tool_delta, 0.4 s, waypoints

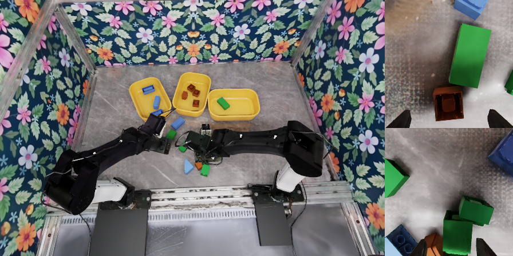R 42 837 323, -11 96 27, 99 10 7, 48. L -153 849 378, 14 93 34, 96 -4 -28, 77. Camera 896, -1 88 48, 100 1 0

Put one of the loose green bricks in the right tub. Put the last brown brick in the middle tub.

R500508499498502499499 L503500500501502500501
